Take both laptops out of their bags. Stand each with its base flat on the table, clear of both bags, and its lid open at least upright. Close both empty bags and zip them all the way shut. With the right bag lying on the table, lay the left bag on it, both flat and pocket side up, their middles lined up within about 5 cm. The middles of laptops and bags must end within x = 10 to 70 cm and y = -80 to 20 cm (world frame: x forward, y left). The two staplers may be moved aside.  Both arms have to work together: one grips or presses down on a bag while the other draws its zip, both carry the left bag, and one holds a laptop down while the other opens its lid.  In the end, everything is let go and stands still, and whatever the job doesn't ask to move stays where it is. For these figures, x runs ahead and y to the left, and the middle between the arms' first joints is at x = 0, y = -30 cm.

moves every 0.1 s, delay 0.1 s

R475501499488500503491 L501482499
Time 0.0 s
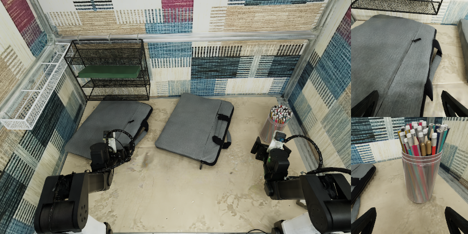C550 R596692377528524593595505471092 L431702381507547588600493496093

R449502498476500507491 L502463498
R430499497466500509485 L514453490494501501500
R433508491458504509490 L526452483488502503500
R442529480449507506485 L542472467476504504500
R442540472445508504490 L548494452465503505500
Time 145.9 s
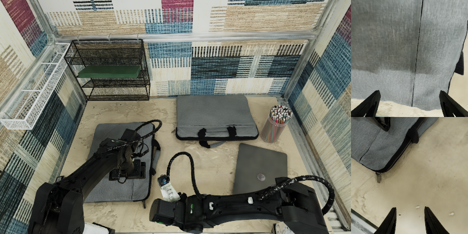C550 R484701313466577554585500552038 L448702347497600506600502503088

R452505479511499511500 L504494506502512498500
R468497495507502510500 L504494505503508498500
R482493507505504508500 L503494507504505499500
R487495510504504506500 L502493508504503499500
R489497509503504505500 L501494508504502499500
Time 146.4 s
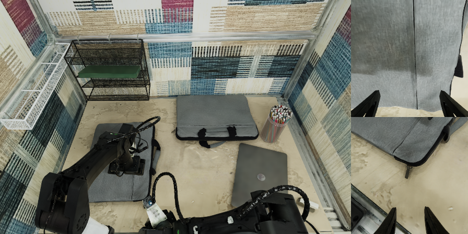C550 R475703305459570558582502557038 L449702346500600504600501493088

R490498508503503504500 L501494508504501499500
R492500507502503503500 L501495506504500499500
R495502505 L500496504
R498503502 L500497503
L500499502
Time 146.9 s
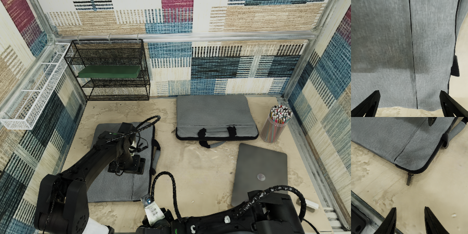C550 R472702307458568561584503554038 L449700347501600507600500491088

hold
hold
hold
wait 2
R496507508500498499500 L494510503499495500500
R492513517501496498500 L487520507500491500500
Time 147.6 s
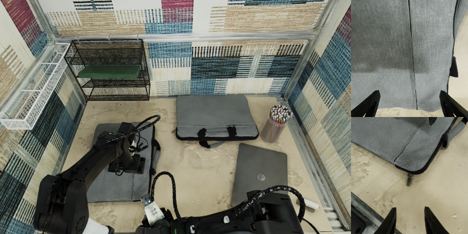C550 R472702308458567561584504554038 L449700348501600508600500492088

R489519524501494498500 L488525506499491501500
R488520523501492498500 L491528501497493501500
R490517513500492498500 L496525497496497501500
R492518505500492498500 L497522496497498501500
R494519501499493498500 L498521495497499501500
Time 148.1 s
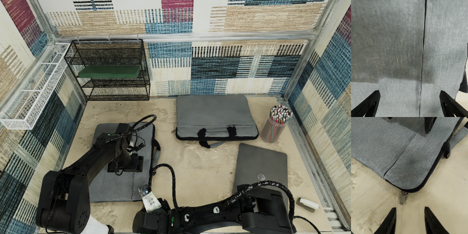C550 R468707318457566562583502555038 L446705351501599511600499499088

R496518500499494498500 L497521494496499501500
R498518501499495498500 L497521493496499501500
R499516501499496498500 L497521493496499501500
R499516500498496498500 L497521492496499501500
R501514499498497498500 L497519492495499501500
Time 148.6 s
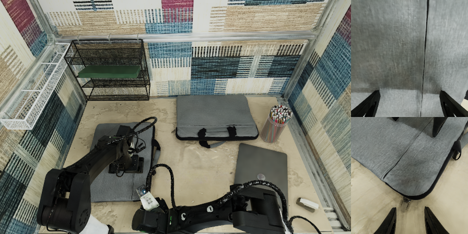C550 R466711319456566561582501558038 L447709352501599512600499499088

R500510500498497498500 L497516492495499501500
R498507502498497498500 L497514492495499501500
R497506502499497499500 L497513492495499501500
R497505501499497499500 L497513491495499501500
R497503498499497500500 L497511492496499501500
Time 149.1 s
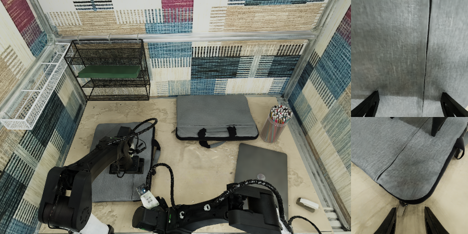C550 R466714321457567561582500557038 L447710352501599511600499499088

R497501497498497500500 L497510492496499501500
R497501497498497500500 L497509492496499501500
R497502497498497500500 L498509492496499501500
R497501498499497500500 L497509492496499501500
R498501498 L497509492496499501500
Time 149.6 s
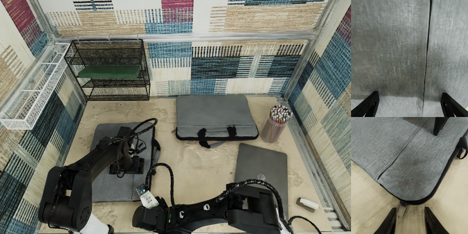C550 R466714321456567559581501559038 L447710352501599511600499499088

L497509492496499501500
L497510492496499501500
L497510492496499501500
L497509492496499501500
L497509492496499501500
L497509492496499501500
L497509492496499501500
L497509492496499501500
L497509492496499501500
R502502500 L497509492496499501500
R502504500 L497509492496499501500
R502504500 L497509492496499501500
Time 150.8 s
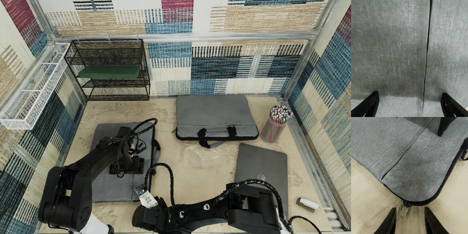C550 R465714320455567559580502560038 L447710352501599511600499499088

R502504500 L497509492496499501500
R501503500500500499463 L498509492496499501500
R501503500500500499463 L497509492496499501500
R501502500500500499486 L497509492496499501500
R502502501500501499492 L498509492496499501500
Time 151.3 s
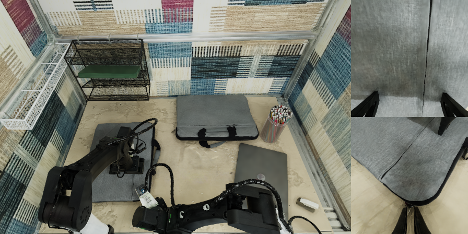C550 R465714320454567558580502560010 L447710352501599511600499499088

R502502501500501499492 L497509492496499501500
R502502500500501499492 L497509492496499501500
R501502501 L497510492496499501500
R501502501 L497509492496499501500
R501502500 L497509492496499501500
R501502500 L497509492496499501500
R501502500 L497509492496499501500
R501501501 L497509492496499501500
R501502500 L498509492496499501500
R501501500 L498509492496499501500
R501501501 L497509492496499501500
L497509492496499501500
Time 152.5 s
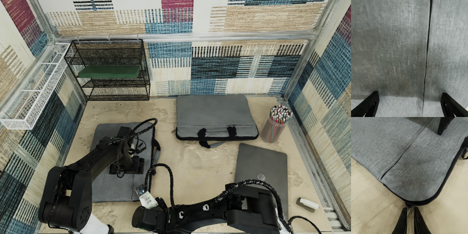C550 R465714320455567559580502560010 L447710352501599511600499499088

L498509492496499501500
L498509492496499501500
L497509492496499501500
L497509492496499501500
L498509492496499501500
R505501502501492500492 L498509492496499501500
R510500503502485501492 L497509492496499501500
R513500504503479501492 L497509492496499501500
R514500505503476501492 L498509492496499501500
R510499504503473502492 L498509492496499501500
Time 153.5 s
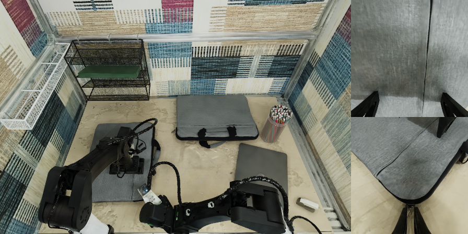C550 R469714323447565555572500570010 L447710352501599511600499499088

R509499502502471502492 L498509492496499501500
R507499501502470502492 L497509492496499501500
R506499501502470502492 L498509492496499501500
R506499502501470502492 L498509492496499501500
R505499503501469502492 L498509492496499501500
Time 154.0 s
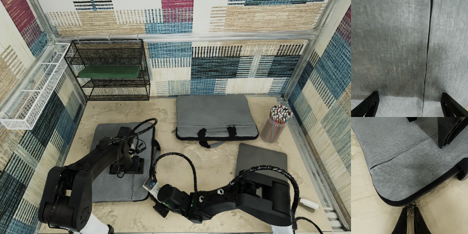C550 R471714329430561538548500588010 L446710352501599511600499499088

R504499507500469501492 L498509492496500501500
R504499512500470501492 L498509492496500501500
R504499509500479501492 L498509492496500501500
R505499502499487500492 L498509492496500501500
R505499494499493500492 L498509492496500501500
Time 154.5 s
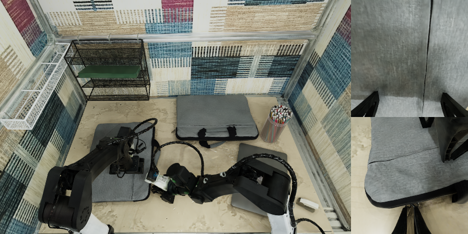C550 R471714335421559517521500598010 L447710352501599512600499500088

R505499494499496499492 L498509492496500501500
R505499495499497499492 L498509492496500501500
R505499495499497499492 L498509492496500501500
R505499496 L498509492496500501500
R505499496 L498509492496500501500
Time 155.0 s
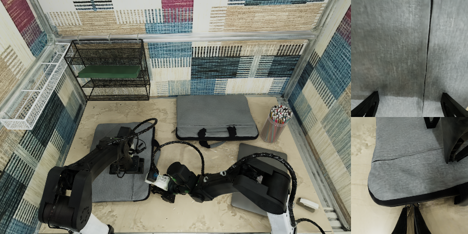C550 R471714334420559514517500598010 L447710352501599512600499500088

R505499497 L498509492496500501500
R505500498 L498509492496500501500
R505500499 L498509491496500501500
R504500500 L497509491496500501500
R504500500 L498509492496500501500
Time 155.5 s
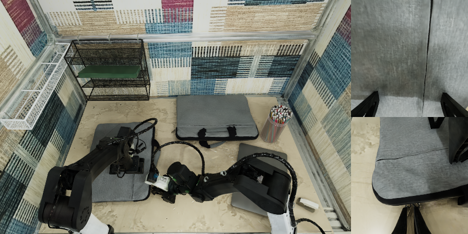C550 R471714333420559512515500599010 L447710352501599512600499500088

R504500500 L497509491496500501500
R504500500 L498509492496500501500
R504499501 L498509492496500501500
R503499501 L498509491495500501500
R503499501 L497509491495500501500
R503499501 L497509491496500501500
R503499501 L497509491496500501500
R503499501 L497509491496500502500
R503499501 L497509491495500502500
R503499501 L497509491495500501500
R503499501 L497509491495500501500
R503499501 L497509491495500502500
R504499512499498499492 L497509491495500502500
R505499523499495499492 L497509491495500502500
R505498532500492500492 L497509491495500502500
R504500537499492500492 L495510490495500502500
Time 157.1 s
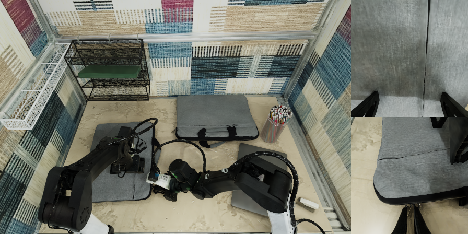C550 R473714337420560507510501600010 L448710353503599513600497499088

R499499537499494501492 L494510488494500502500
R496499535499496501492 L494511487493500503500
R496499535 L494511486493500503500
R496499537 L494511486493500503500
R496499540500501500492 L493510486493500503500
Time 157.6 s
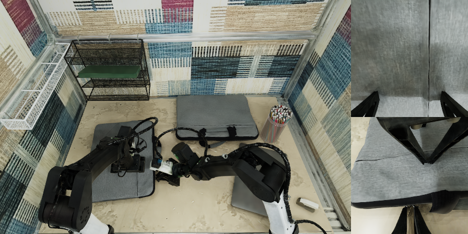C550 R474714349420560501502501600010 L448710354503599514600497499088

R496499543 L494510485493500503500
R496499545500504499492 L494510485493500503500
R496499546499504498492 L493510485493500503500
R497499547500505497492 L493510484492500503500
R497499548500505496492 L493510484492500503500
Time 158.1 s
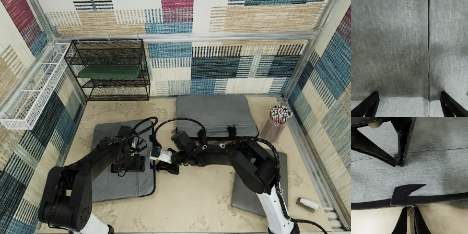C550 R473714361422562498499502600010 L448710354503599515600497499088

R498500548500505495492 L493511483492500503500
R498500549501505494492 L493511482491500503500
R499500539501506496492 L493511481491500503500
R500500527502506498492 L494511480490500503500
R500500519502505499492 L494511479490500502500
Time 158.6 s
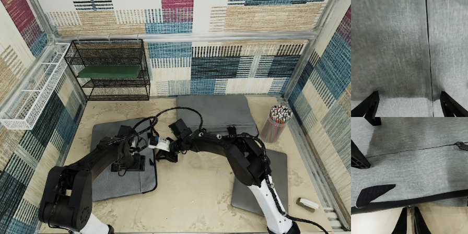C550 R473714371425566497499503600010 L448710356503598517600497499088

R500500518502505499492 L494511479490500502500
R500500518502506499492 L494511479490500502500
R500500518502506500492 L494511479490500502500
R500500517502506500491 L494510479490500503500
R500500516502505500492 L494510479490500503500
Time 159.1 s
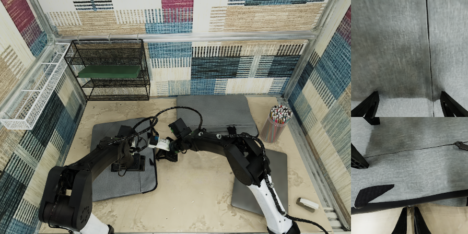C550 R473714372426567498500504600010 L448710355503599517600497499088

R501500514502505500491 L494510479490500502500
R501499510502503500491 L494510479490500502500
R501500508502503500491 L494510479490500502500
R501500506 L494510479490500502500
R502500505 L494510479490499502500
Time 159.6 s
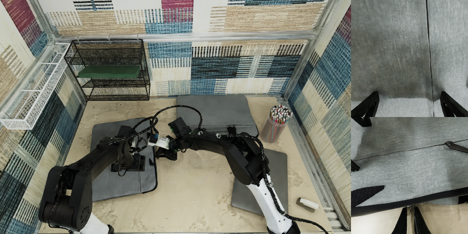C550 R472714374426567500503504600010 L448710355503599517600497499088

R502500504 L494510479490499502500
R502500503 L494510479490499502500
R501500503 L494510479490499502500
R502500503 L494510479490499502500
R502500503 L494510479490499502500
R502500503 L494510479490499502500
R502500502 L494510479490499502500
R501500502 L494510479490499502500
R502500502 L494510479490499502500
R502500502 L494510479490500502500
R502500502 L494510479490499502500
R500500513502497499491 L494510479490499502500
R499500523502495499491 L494510479490499502500
